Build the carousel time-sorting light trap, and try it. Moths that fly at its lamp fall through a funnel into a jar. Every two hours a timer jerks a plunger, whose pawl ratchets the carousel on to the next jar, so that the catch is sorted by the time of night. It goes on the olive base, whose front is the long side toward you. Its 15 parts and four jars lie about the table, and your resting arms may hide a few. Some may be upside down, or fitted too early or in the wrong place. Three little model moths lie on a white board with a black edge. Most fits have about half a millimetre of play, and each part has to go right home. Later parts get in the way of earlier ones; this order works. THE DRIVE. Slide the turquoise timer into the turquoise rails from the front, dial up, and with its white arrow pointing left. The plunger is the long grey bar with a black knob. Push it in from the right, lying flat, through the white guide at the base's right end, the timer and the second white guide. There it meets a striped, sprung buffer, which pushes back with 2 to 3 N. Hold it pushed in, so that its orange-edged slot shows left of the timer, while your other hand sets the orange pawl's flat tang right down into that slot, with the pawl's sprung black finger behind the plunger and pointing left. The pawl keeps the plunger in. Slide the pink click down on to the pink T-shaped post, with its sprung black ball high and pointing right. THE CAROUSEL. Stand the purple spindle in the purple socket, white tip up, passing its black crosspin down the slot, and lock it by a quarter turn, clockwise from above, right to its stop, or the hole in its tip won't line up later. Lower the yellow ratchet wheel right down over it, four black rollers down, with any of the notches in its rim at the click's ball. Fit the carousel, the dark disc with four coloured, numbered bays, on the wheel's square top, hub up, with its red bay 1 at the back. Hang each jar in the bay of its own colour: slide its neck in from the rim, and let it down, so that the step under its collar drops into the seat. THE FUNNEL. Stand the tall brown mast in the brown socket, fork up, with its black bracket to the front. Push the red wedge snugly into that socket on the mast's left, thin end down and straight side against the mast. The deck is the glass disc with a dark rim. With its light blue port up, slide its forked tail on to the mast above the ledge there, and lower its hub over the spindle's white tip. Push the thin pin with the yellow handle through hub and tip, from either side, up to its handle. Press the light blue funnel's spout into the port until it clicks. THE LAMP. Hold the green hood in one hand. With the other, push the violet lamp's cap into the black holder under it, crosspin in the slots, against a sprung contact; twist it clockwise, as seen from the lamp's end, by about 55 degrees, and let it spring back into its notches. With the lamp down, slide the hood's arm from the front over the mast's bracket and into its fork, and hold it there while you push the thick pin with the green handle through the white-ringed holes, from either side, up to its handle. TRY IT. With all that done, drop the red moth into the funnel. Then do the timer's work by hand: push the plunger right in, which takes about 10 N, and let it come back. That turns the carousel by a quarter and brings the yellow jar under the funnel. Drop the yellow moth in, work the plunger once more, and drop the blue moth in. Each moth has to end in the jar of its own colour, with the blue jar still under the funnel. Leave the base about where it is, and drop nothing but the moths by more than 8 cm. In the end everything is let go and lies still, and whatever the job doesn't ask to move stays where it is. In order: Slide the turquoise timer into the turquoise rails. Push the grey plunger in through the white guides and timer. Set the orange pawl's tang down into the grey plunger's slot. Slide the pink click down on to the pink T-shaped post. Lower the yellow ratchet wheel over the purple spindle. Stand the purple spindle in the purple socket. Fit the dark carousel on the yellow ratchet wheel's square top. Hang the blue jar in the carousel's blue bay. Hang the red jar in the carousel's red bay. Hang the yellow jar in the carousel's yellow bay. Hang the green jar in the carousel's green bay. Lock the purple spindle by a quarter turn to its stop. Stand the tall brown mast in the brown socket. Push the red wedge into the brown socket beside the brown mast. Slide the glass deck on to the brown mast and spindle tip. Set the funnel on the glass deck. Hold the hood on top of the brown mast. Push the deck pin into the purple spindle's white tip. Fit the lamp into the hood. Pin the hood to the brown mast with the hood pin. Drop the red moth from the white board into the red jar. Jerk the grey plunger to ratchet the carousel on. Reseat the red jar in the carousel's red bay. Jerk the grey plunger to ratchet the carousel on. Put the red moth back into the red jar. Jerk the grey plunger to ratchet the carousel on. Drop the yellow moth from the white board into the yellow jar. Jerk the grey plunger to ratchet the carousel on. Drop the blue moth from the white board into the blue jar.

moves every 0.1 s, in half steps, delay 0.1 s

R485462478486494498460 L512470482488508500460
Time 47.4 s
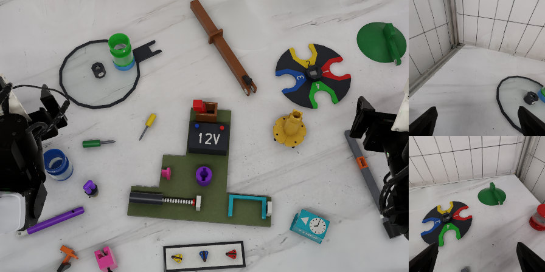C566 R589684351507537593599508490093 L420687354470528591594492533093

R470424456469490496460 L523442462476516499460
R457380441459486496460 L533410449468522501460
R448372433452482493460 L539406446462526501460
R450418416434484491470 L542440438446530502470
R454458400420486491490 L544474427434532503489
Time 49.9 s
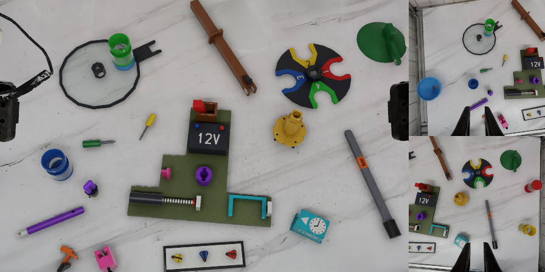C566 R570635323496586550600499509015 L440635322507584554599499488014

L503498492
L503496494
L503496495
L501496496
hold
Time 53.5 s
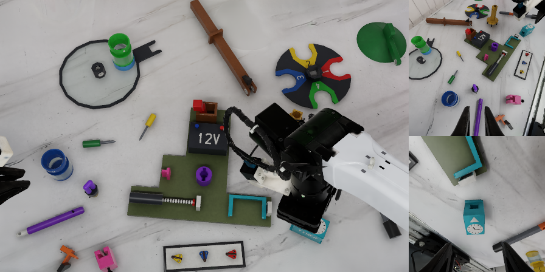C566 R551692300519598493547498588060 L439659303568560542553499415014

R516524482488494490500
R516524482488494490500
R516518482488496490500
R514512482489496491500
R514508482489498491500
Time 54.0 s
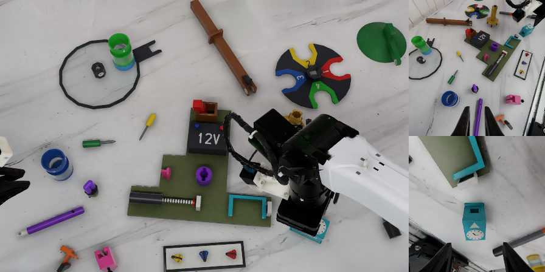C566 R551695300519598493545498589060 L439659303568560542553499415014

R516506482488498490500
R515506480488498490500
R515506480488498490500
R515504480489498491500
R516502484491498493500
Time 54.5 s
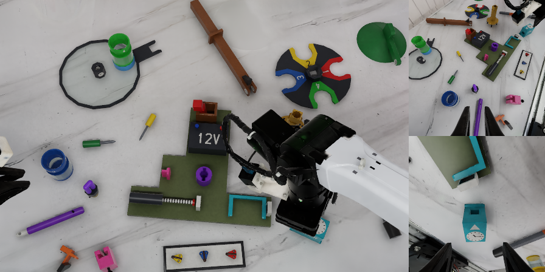C566 R551695299521597491545499589060 L439659303568560542553499415014

R512498488493498495500
R507498493
R504498497
hold
hold
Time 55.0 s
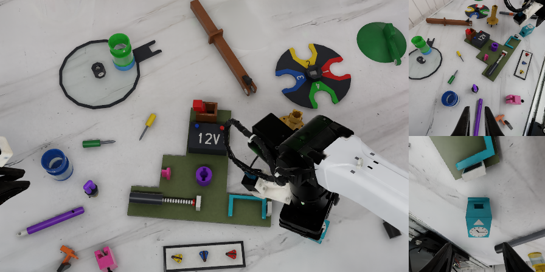C566 R553695297524596488544501590060 L439659303568560542553499415014

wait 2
R504520501
R510536501500500498500
R510542501
R505540505
R499536510507500505500
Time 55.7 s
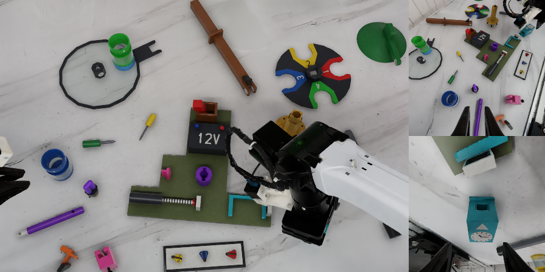C566 R555700295527595485543502590060 L439659303568560542553499415014

R499532510507500505500
R498524512507500505500
R498520512507502505500
R498520512505502503500
R501522508
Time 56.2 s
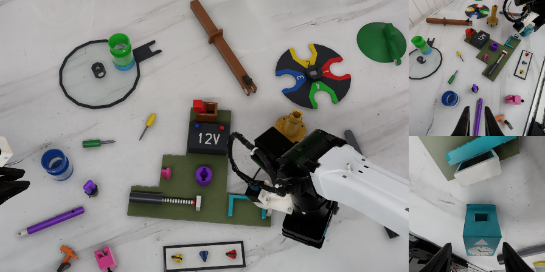C566 R556704295526596487543501590060 L439659303568560542553499415014

R499524508
R501524506505502503500
R499518508505502503500
R497512508505502503500
R495506511505502503500
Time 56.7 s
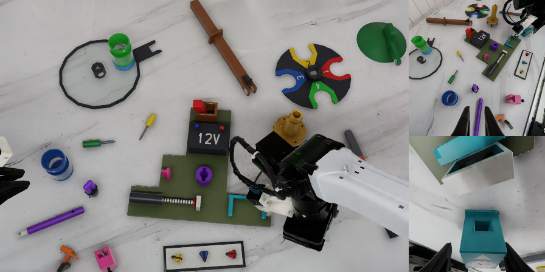C566 R557707295526596486543501590060 L439659303568560542553499415014

R497506508
R497506508
R497506508
R499504506
R499502504
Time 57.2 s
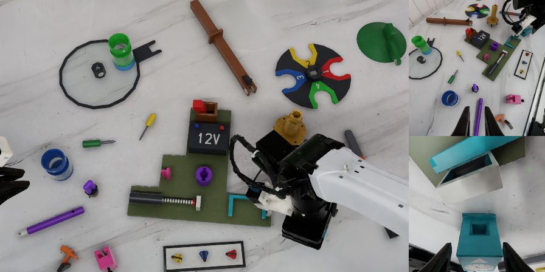C566 R556708296525596487543501590060 L439659303568560542553499415014

R500502502
hold
R500500500500500500460
R500500500500500500460
R500500500500500500460
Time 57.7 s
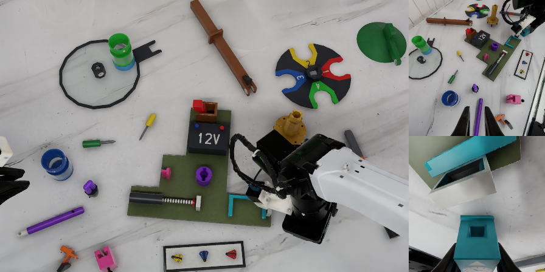C566 R556708296525596488544500590036 L439659303568560542553499415014

R500500498500500500465
R500500498500500500465
R500500498500500500465
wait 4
R500464498
R498428500
R471398494500490502490
R442378492503482504490
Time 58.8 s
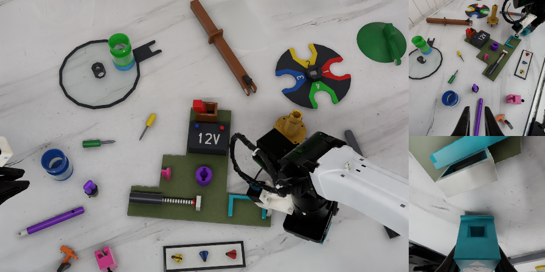C566 R555703297525596488543500590036 L439659303568560542553499415014

R426396480500474502490
R427420470496474501490
R458450472494484497490
R458478474493486495490
R448492477494484497490
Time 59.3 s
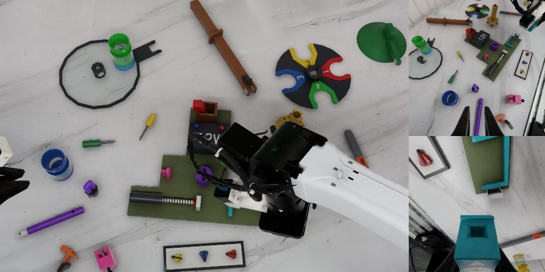C566 R542690295524597494527499596036 L439659303568560542553499415014

R432510479496480499490
R427522484498478502490
R430532488501480504490
R430534494501484508490
R439524500503488510490
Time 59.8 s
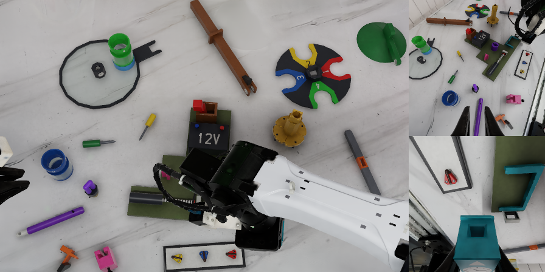C566 R532696290529595496512501599036 L439659303568560542553499415014

R453524509503492510490
R465522513503494510490
R472522514501494508490
R477518509501494506490
R487516508499496504490
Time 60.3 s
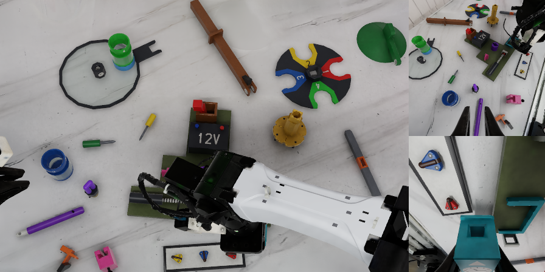C566 R527701292526596498508500600036 L439659303568560542553499415014

R493516507
R497518506
R499518508
R499518510
R499516510
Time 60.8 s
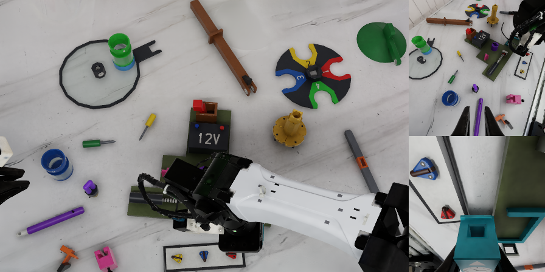C566 R527704293526597498507500600036 L439659303568560542553499415014

R497512506
R497506505
R496502503
R496502503
R496502503
R496502503
R496502503
R496502503
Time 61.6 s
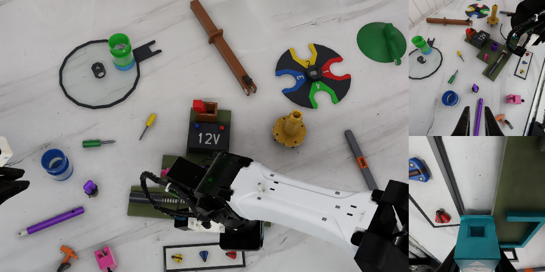C566 R527705293526597498507500600036 L439659303568560542553499415014

R497502505
R499502504
R499500506500502498490
R499500510
R497498510
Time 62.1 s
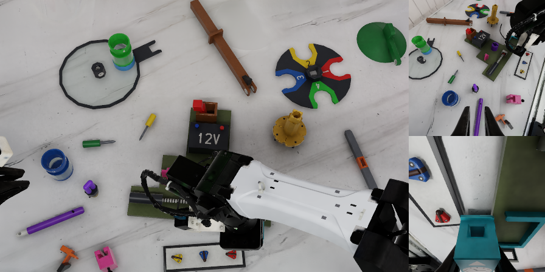C566 R527705294526596497507501600036 L439659303568560542553499415014

R497498508502502498490
R497498506
R497498506
R497498506
R497498508
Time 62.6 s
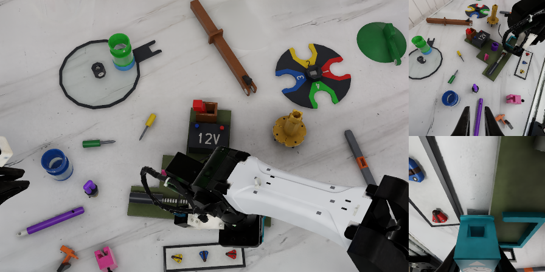C566 R527705294527596496508502600036 L439659303568560542553499415014

R497498508
R497498508
R499498508
R499498508
R499498508
R499498506
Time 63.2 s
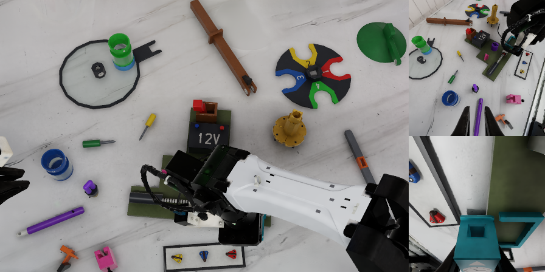C566 R527706295527596497508501600036 L439659303568560542553499415014

R499498504
hold
R498498502
hold
R498498502
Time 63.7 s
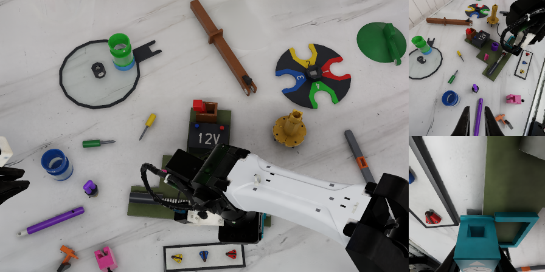C566 R527706296527596498508500600036 L439659303568560542553499415014

hold
R500498500
R502498500
R503498506
R504498512
R502500512
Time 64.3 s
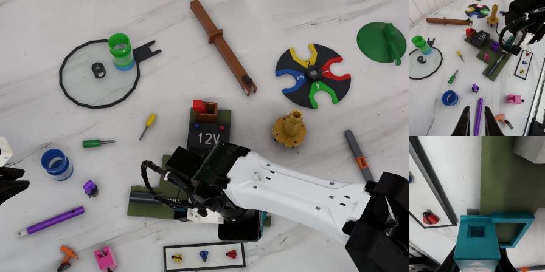C566 R527706297527596497508500600036 L439659303568560542553499415014

R502500512
R502500512
R502500512
R502500516
R500500516
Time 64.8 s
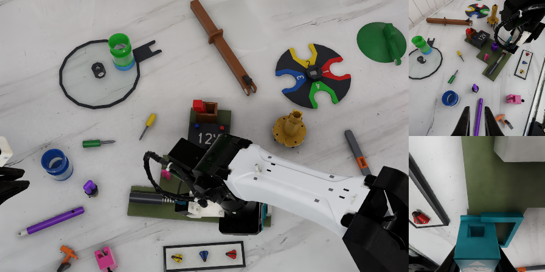C566 R527706300527596497508500600036 L439659303568560542553499415014

R500500514
R502500514
R500500516
R500500514
R500500516
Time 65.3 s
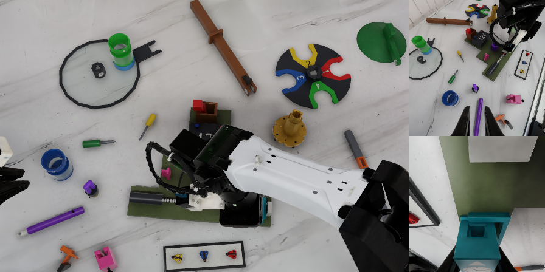C566 R528706304527596497509500600036 L439659303568560542553499415014

R500500514
R500500514
R499500508
R499500506
R499500506
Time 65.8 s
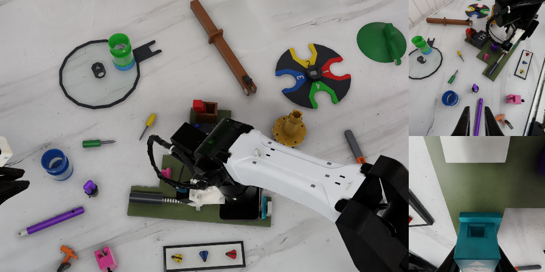C566 R528706305527596497508501600036 L439659303568560542553499415014

R499500506
R499500506
R501500506
R499500506
R499500506
R499500506
R499500506
R499500506
R499500504
R499500504
R499500504
R499500504
R499500504
R499500504
R499500504
R501500504
R500500500
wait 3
R500500500500500500522
R500500500500500500522
R500500500500500500520
R504498483492500499500
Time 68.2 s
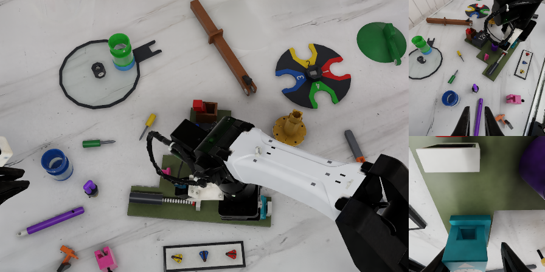C566 R527706308526597500508498600056 L439659303568560542553499415014

R504498483492500499500
R504498483492500499500
R504498483492500499500
R504498483492500499500
R504498485494500497500
R504500487494500499500
R503500492
R501500496
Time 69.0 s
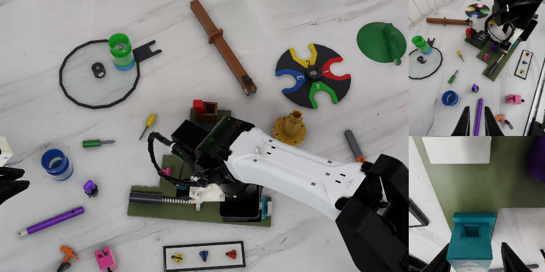C566 R528706306527596497508500600056 L439659303568560542553499415014

hold
hold
hold
hold
R492472499 L500510498488488500519
R486444498 L499518494478476499519
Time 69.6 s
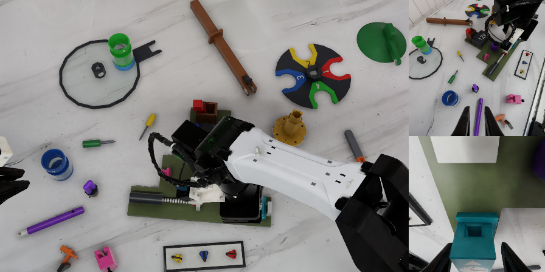C566 R528705306527596496508501600056 L439659303568560542554498416022

R505424495502510502500 L499526492469468498510
R531420490504520501500 L500530488467466499500
R546432481502524500500 L499530492469470498500
R562438483505532503500 L497532492467468499500
R576452483505540503500 L497534492464464499500
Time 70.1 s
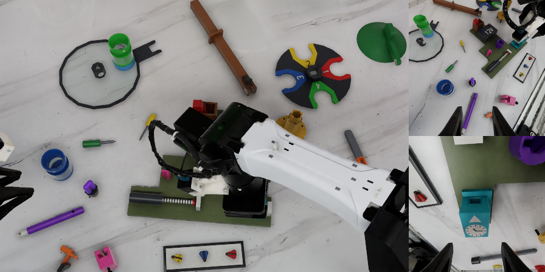C566 R530692305524597497516500599056 L439662302560567544568485428032

R588468481505546503500 L497538490461460497500
R590476481507548505500 L494538489460456500500
R587488484507548505500 L492540489460454500500
R585494484507548507500 L491538491460454500500
R581502489509550509500 L489538491460454500500
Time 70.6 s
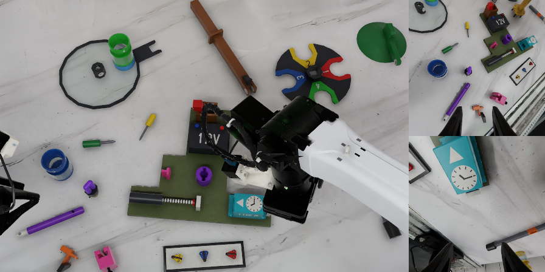C566 R548688302521597492543498590056 L439667300552576539582469452032

R579506491511548509500 L489538491460454500500
R574508494514548510500 L491540491460454502500
R572510496514548510500 L490540489460454502500
R572512498514548510490 L490540489460452502500
R575512500514546510490 L489540491460452504500
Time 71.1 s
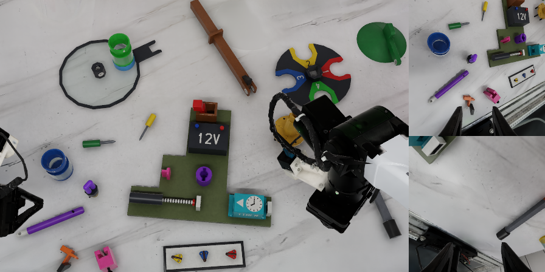C566 R566689298514598489569498572053 L439672298544584531590460483032

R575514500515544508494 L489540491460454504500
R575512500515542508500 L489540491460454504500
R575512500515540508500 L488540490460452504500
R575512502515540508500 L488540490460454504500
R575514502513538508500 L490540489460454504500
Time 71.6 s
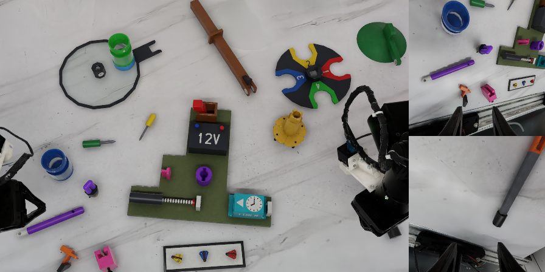C566 R582691296507599491589498545047 L438678297538591520590459517032

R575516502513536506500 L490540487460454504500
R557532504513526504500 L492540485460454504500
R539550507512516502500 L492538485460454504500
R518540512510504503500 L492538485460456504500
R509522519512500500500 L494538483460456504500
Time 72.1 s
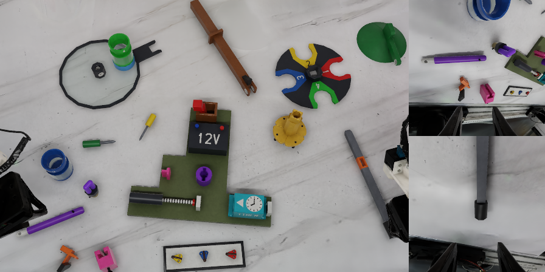C566 R593697293502600491597501526047 L437683297535593507581466549032

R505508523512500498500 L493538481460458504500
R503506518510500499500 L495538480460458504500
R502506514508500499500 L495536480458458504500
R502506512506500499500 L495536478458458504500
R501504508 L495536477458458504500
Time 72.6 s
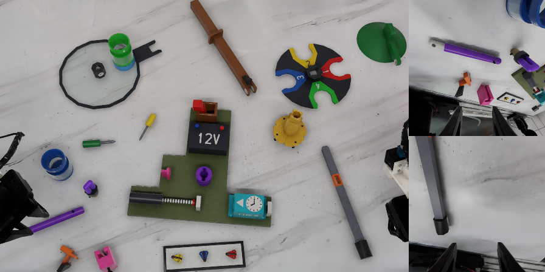C566 R593697295502600494596500526047 L437689296536593494564480574032

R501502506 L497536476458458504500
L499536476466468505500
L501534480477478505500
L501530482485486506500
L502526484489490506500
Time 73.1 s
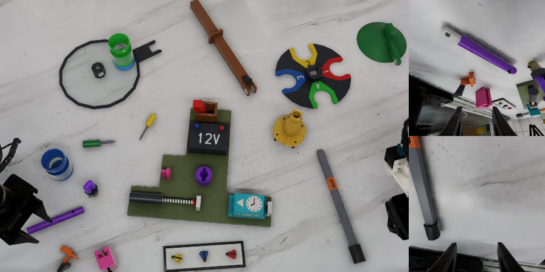C566 R593698296502600496596499526047 L437694294538591485550493586032

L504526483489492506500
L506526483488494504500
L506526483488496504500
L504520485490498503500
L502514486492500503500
